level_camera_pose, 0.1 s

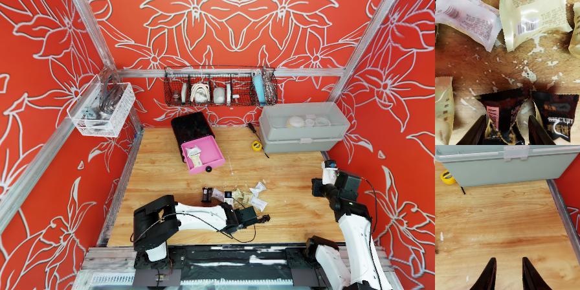R 429 714 387, 7 64 76, 100 0 -9, 31. L 46 844 273, 3 91 41, 100 -3 0, 44. Camera 874, 0 77 64, 100 1 0
R607678347507564576600500491031 L511711318503591541600497500044

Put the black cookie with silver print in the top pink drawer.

R607679347507564576600500491030 L510714318500592540600499500039
